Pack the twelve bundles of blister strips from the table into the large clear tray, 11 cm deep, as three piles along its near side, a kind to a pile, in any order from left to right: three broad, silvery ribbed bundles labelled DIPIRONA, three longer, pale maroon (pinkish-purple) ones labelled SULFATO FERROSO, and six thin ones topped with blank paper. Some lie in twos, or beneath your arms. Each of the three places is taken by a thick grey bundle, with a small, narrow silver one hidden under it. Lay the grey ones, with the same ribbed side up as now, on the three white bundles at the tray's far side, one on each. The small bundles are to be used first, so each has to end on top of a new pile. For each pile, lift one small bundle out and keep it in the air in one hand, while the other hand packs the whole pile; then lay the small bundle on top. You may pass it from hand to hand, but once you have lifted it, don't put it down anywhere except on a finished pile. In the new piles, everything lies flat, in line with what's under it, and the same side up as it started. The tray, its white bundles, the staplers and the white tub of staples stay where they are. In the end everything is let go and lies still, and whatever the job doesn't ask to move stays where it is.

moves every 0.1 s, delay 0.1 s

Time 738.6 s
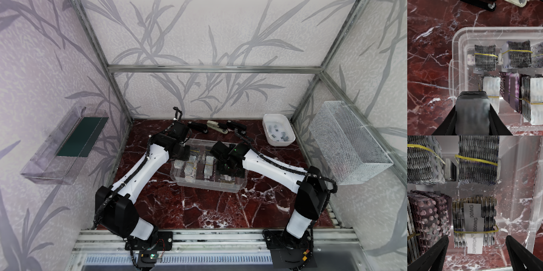C551 R532691348505596528599499486082 L477676363508590543599498484037

R527474498501496501500 L536500499499495501490
R534479496500496500500 L536501498499495501490
R540484493499495500500 L535501498499495502490
R544487493498495499500 L536501498499495502490
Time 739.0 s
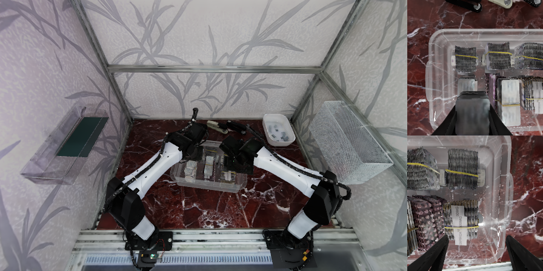C551 R541684349505595530599500485082 L491675362509590543599497484037

R530489493498495500500 L523501500499495502490
R527490493498494501500 L522503499499495503490
R530493492498493501500 L524503498499495503490
R538493492497494501500 L533503498500496503490
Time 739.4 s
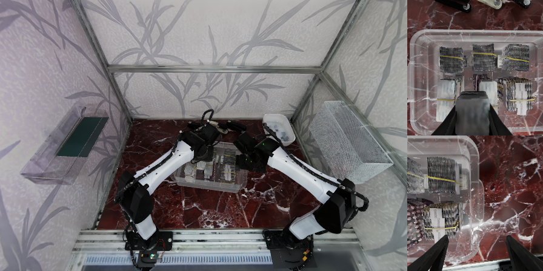C551 R554682349506595530599498485082 L502675361509590542599497485037

R527491493499494502500 L525505498500497503490
R525491493499494502500 L522507498500496503490
R528494492498493502500 L524508499500496503490
R536494492498494502500 L533508499500497503490
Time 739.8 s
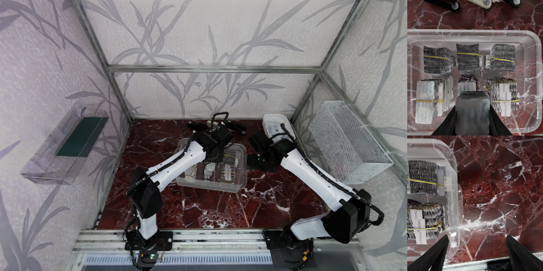C551 R566680348506595530599498486082 L513675360509590542599497485037

R526493493499495502500 L525508499500497503490
R520493493499495503500 L524512499500497503490
R520495494499496503500 L524515500500496503490
R525496494499498503500 L531516501501497502490
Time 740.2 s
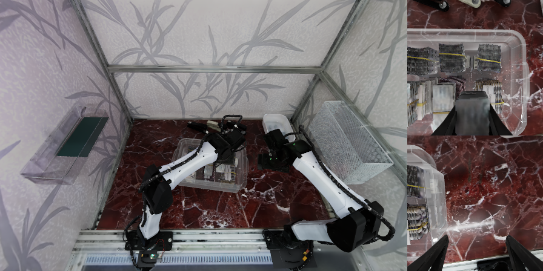C551 R577678348507595531599498484082 L524677359510590543599496485037

R517495494500498503500 L524515500501498502490
R503496494500495503500 L514520501501498503490
R495498495499494503500 L508520504502497502490
R493499496499495503500 L509522506502498501490
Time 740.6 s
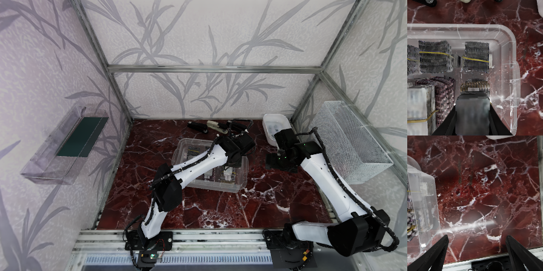C551 R584677347507595531598498482082 L532681358510590542599496485037

R493498496499496503500 L508525504502498502490
R493498496499496503500 L504526502500499503490
R494498497499497502500 L501524502500498504490
R496498498 L498521502500498504490
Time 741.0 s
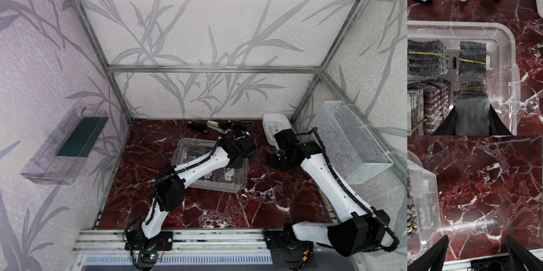C551 R583677347505595530599499484082 L534685358511590543599495485037

R498498499 L497521502500498504490
R499497500 L496522501500499505490
R499498501 L496521501500499505490
R499498501 L496519501500499504490
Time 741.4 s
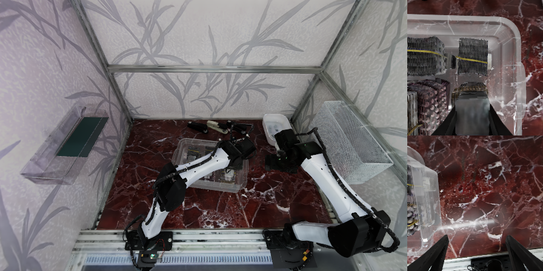C551 R583677346504595529599500485082 L534688358510590543599496485037

R500498501 L496516501500499504490
R500498501 L497514501500499504490
R500498502 L497510502501499504490
R500498502 L497510502501499504490
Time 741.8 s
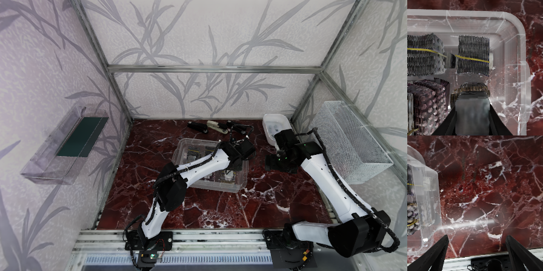C551 R583677346504595529599500486082 L534690358510590542599496485037

R500498502 L497510501500499504490
L497511501500499504490
L497510501500499503490
L497507500
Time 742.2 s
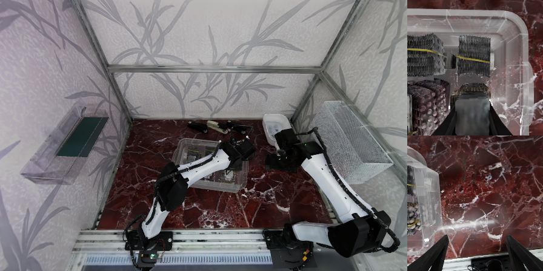C551 R583677346504595530599500486082 L534691358509590543599498485037

L498503500
hold
hold
hold
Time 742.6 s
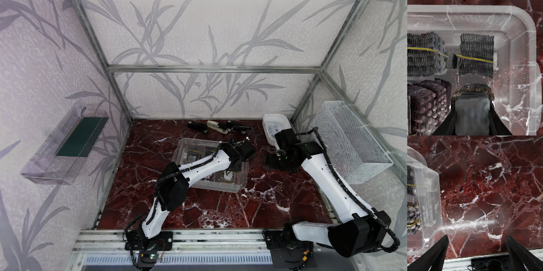C551 R583677346504595530599500486082 L533693358507590543599499486037

L500500500500500500514
L500500500500500500514
L500500500500500500511
L500500499
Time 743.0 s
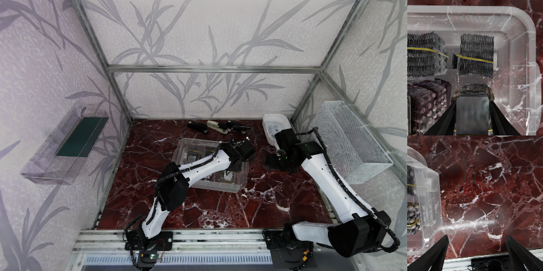C551 R583677346504595530599500486082 L533693358507590543599499486049

hold
hold
L497486497499500502500
L493472495498500503500
L491459496
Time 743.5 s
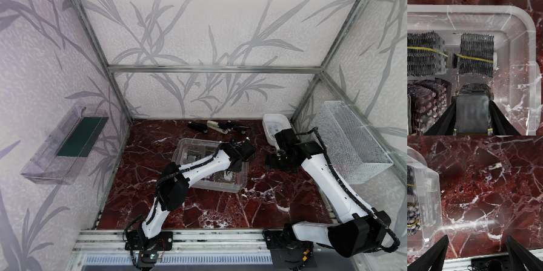C551 R583677346504595530599500486082 L533692358506590543599500486049

L489452497499501500500
L473465495498502501500
L459478494496502502500
L455482493496503501500
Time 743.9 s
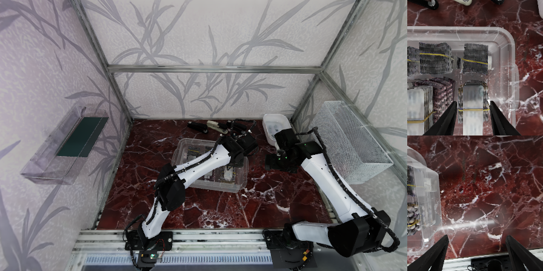C551 R583677346504595530599500486082 L532681358507590543599499486049

L453480494497503499500
L455481493497504498500
L455485492497504497500
L469487495498504497500
